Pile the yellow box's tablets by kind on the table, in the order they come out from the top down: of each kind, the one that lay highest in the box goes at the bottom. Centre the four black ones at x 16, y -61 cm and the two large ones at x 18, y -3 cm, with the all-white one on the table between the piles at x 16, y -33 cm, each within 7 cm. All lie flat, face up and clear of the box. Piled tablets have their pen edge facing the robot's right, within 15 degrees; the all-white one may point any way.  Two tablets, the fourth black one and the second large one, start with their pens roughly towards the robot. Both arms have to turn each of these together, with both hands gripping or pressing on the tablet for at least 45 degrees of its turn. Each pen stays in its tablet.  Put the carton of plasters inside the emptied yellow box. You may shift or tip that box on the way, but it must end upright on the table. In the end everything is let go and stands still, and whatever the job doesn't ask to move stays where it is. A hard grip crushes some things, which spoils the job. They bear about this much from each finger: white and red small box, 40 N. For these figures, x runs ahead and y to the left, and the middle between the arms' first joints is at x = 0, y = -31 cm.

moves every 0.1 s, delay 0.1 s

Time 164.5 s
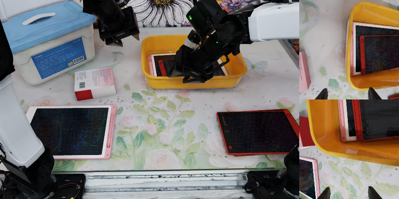C548 R524613369454585525588547500049 L489597391527587541594466508051

R516484524503494500500 L520508509
R515485523504493499500 L519509509500498502500
R517485524503492499500 L519509509500497501500
R523486532503493498500 L523509510500498501500
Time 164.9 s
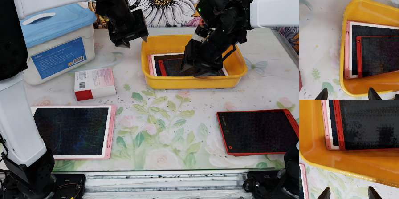C548 R533613376460589522592540502049 L495600393526588540594468510051

R517485526504495499500 L519508508
R517486524504494499500 L519509508499498502500
R519487525504494498500 L520510509499498502500
R525487533504494496500 L524511510499498502500
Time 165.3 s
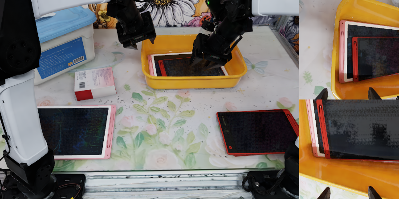C548 R541613383466592519594534505049 L500602395525588540594468511051

R520488529504496498500 L518512504498498503500
R520488527504495497500 L517513503498498503500
R522488527504495496500 L517513504497498503500
R527488532504495495500 L520514505497498503500
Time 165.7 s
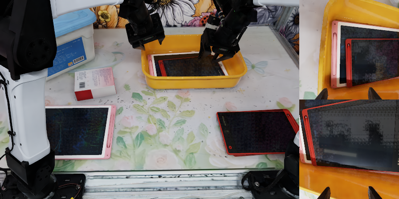C548 R549614391471594517596528508049 L506605397524589539594469512051

R523489528505497496500 L517514503497498503500
R520490524504497496500 L514514501497498504500
R516490520504497497500 L511512500497498504500
R514489522505497498500 L511511502498498504500
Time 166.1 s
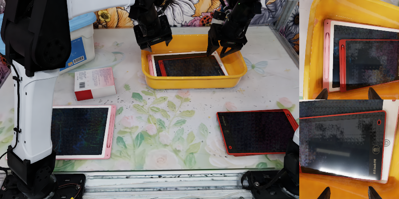C548 R557614397477596515597521511049 L511608399523590538595470513051

R513489520505498499500 L509511500498499503500
R511489518505498499500 L508512499498499503500
R507488517505499500500 L507511499498499503500
R506488516505499500500 L507509500498499503500
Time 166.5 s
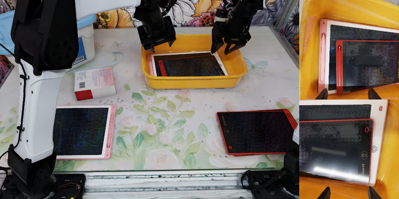C548 R561614401481597515598517513049 L513609400522590537595471514051

R505489516505499501500 L507509499498500503500
R506489516505500501500 L507509499498500503500
R506489516505500501500 L506510498498500504500
R504489515505500502500 L505509498498499503500
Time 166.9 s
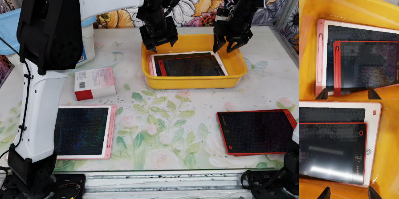C548 R564614403483597514598515514049 L515610400522590537595471514051

R501488513505500502500 L504509497498499503500
R499489511505501503500 L502508497499499503500
R498488510506501503500 L502507498499500503500
R498489510506501503500 L502508498499500503500
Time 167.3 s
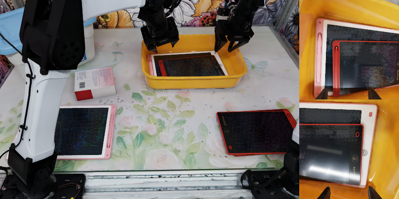C548 R564614403483598514598514515049 L515610400521591537595472515051

R498489511506501503500 L503508497499500503500
R498489510505501503500 L502507498
R499490509505501503500 L501504498
R498491507504501502500
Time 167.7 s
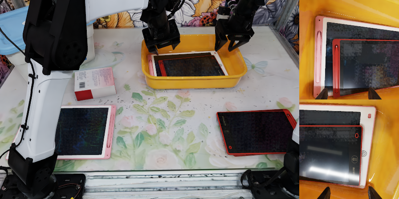C548 R565613405483597516598514515049 L516612399519591535595474515051

R498494503503501502500 L499499501
R497495501
R497495500
R498496498
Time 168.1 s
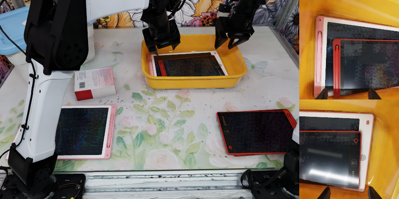C548 R565613406482597518598515515049 L516612400519591536595474515051

R499496498
R499497498
R500498497
R500500497
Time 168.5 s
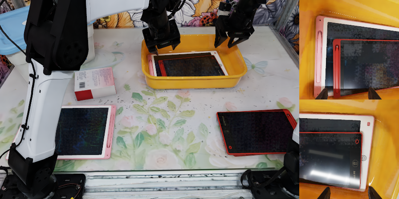C548 R564611406482596519598516514049 L516612400519591536595474515051

R500502497
R500504498
R500503499
hold
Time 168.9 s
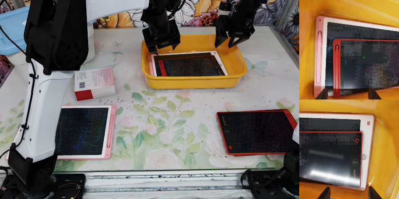C548 R564612406482596519598516514049 L516612400519591536595474515051

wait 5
R500507500 L501505500
R500512501 L502510500
R500521502 L502519499
R500526503 L501528499
R499533504 L501535499
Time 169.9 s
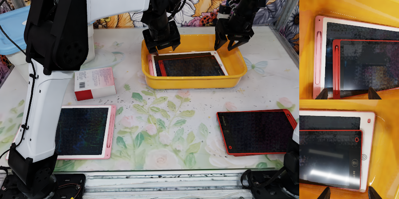C548 R564616405482597518598516514049 L515616399518592535596475516051

R499535505 L503534501
R499527506 L504525502
R499526507 L504522503
R499526507 L504519503
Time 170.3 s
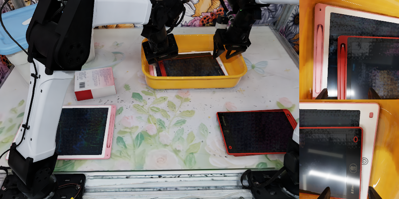C548 R565623405482596519598516514049 L515625399518592534596476516051

R499526505 L504517502
R500526503 L503519500
R499524503 L502518500
R499523502 L502515500
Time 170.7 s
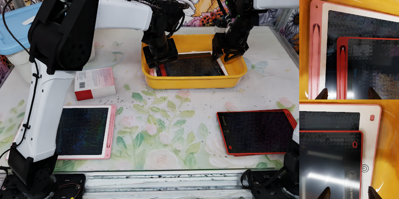C548 R564627406481596520598516515049 L515629399519592535595475516051

R500523502 L502514499
R500522501 L502513499
R500521500 L501512498
R500520500 L501513498
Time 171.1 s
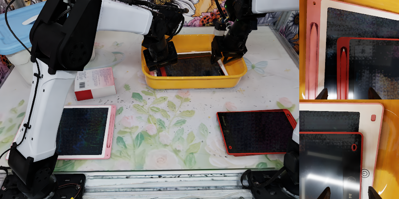C548 R564630406481596521598516515049 L516631400519591536595474516051

R500520500 L501513498
R500519500497500499500 L501512498
R500518499497500499500 L501510498
R500516499497500499500 L500508497
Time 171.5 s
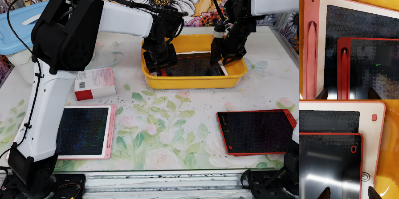C548 R564632406481596521598516515049 L516633400519591536595474516051

R501515499 L500506497
R501515498497500499500 L500506497
R501515498497500499500 L500506497
R501513498497500499500 L500506497
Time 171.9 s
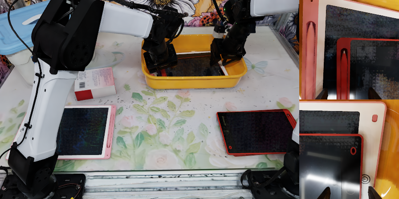C548 R564634406482596520598516515049 L516633400519591537595474515051

R501508498 L499506496
R501506499 L498506496
R501506499 L498506495
R501506499 L498506495497501501500
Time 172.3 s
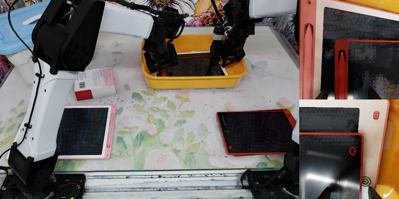C548 R564634406482596520598516515049 L516633401520590538595473515051

R501506499 L497506494497501501500
R499504499498500502500 L499507495497501501500
R497503498498500504500 L501507495497501501500
R494502498498500506500 L504508495
R492501498497499508500 L506508496
R487500496497499509500 L512505496498502498500
R484500495497498510500 L517503497499503496500
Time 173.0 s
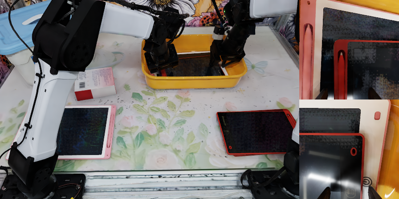C548 R564634406478596519597519514049 L517633401519590539595473515051

R480500494497497510500 L521499498499504493500
R479499494497496510500 L525496500500504492500
R478499493497496510500 L528492501501505490500
R473498492497495512500 L533489501501506488500
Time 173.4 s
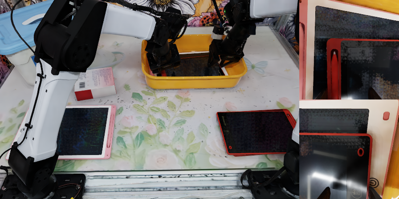C548 R562633406475595519596522515049 L519633401520590539595472514051

R473495492496495512500 L535484502502506487500
R471493492496494512500 L536480502502506487500
R472489492496495512500 L536474502502507487500
R472485493497495512500 L535468501502507487500
R472475493497495513500 L535457501503508485500
R472465494498496513500 L535446502504508483500
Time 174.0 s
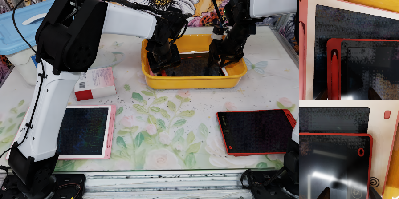C548 R562633405475595517596523514049 L519633400520591537595474514051

R473453495499498513500 L535435504505509480500
R473458496500497513500 L535437506506509480500
R474452495501498513500 L535427507508510478500
R474457495501497513500 L535430507509509478500
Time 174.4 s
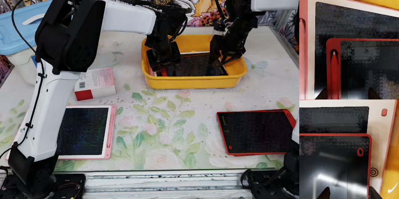C548 R562629405475596515597523512050 L519631399521592533595473515051

R474460496502497513500 L535432507509509479500
R474465497503497513500 L535436508510509480500
R478455496503498511500 L539439509511510477500
R481443496504499509500 L542440510512512472500
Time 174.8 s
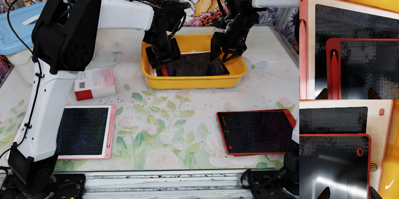C548 R562626404475596513597523510050 L519628399524592532594470514051

R481445497504499509500 L542440510512511473500
R487443495505500506500 L549445511513512471500
R487455493503499506500 L547446511513512474500
R493454491502500504500 L553451510513513471500
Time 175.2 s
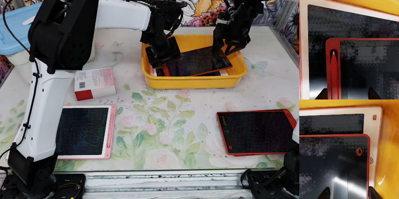C548 R564617405477596515597522508050 L521628400532589532592462513051

R502458491502501505500 L561450511513513472500
R500462492502500506500 L558449511513512474500
R494468493503499507500 L552449510512510477500
R499469493503498506500 L557453509511510479500
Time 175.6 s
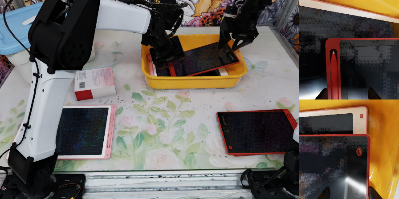C548 R568613405479597515598521504050 L526626401541585533588454508051

R508470494503498506500 L568455509511510480500
R506470494504498506500 L565455508511510480500
R497471495505497506500 L556454504510510481500
R497472495505495507500 L557453503509509482500
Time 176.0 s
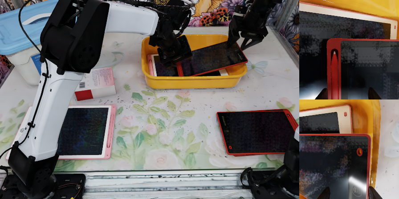C548 R575612404480597514598520500050 L534627402544583533587452505051

R506477495504495507500 L567456506509509481500
R504479495504495507500 L564456505509509481500
R507482494503495508500 L569459499509509481500
R500488494503493508500 L562464498508508482500
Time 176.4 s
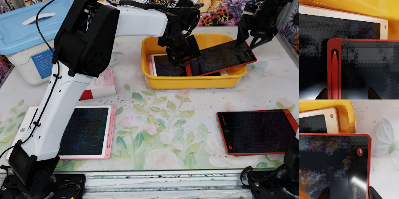C548 R583611404481597515598519498050 L542628403547582533586449504051

R500495493503493508500 L562466502509507482500
R491503493503493509500 L552471501509507483500
R484508494503494509500 L544473503509506483500
R481504497504494508500 L537471505509506483500
